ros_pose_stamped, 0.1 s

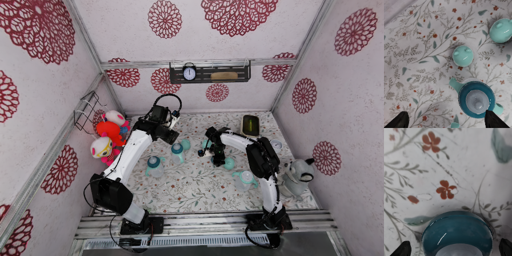R 342 -95 25, -1 -1 -100, 100 1 -1, 86. L 374 169 249, 53 -20 -82, -57 -80 -18, 77. Camera -138 54 895, 64 0 -76, -3 -100 -2
right_pose: {position: {x: 0.3416, y: -0.0947, z: 0.0245}, orientation: {x: 0.704, y: 0.710, z: -0.005, w: 0.000}}
right_gripper: {position: 0.0861}
left_pose: {position: {x: 0.3742, y: 0.1690, z: 0.2486}, orientation: {x: 0.901, y: -0.316, z: 0.298, w: 0.004}}
left_gripper: {position: 0.0767}

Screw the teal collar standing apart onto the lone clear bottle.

right_pose: {position: {x: 0.3425, y: -0.0969, z: 0.0134}, orientation: {x: 0.704, y: 0.710, z: -0.003, w: 0.003}}
right_gripper: {position: 0.0855}
left_pose: {position: {x: 0.3743, y: 0.1689, z: 0.2487}, orientation: {x: 0.901, y: -0.316, z: 0.298, w: 0.004}}
left_gripper: {position: 0.0764}
